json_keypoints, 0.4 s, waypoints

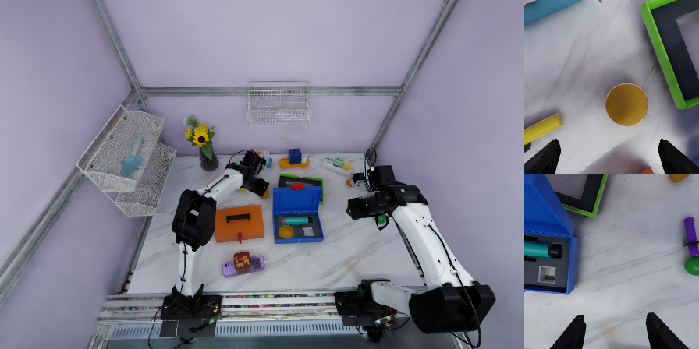R 262 -287 200, 38 5 -92, 15 -99 1, 55. L 455 77 94, 40 -23 -88, -51 -86 -1, 85. Camera -128 63 874, 64 -1 -77, -2 -100 0
{"right": {"points": [216.3, -292.7, 310.3, 256.9, -250.0, 199.3, 267.8, -323.9, 200.0]}, "left": {"points": [406.2, 104.6, 200.2, 427.8, 31.4, 93.7, 481.6, 121.9, 94.4]}}

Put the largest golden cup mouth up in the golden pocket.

{"right": {"points": [216.3, -292.7, 310.5, 257.0, -249.4, 199.5, 268.0, -324.5, 200.2]}, "left": {"points": [400.6, 91.8, 189.3, 426.0, 16.0, 85.3, 479.1, 107.7, 85.4]}}
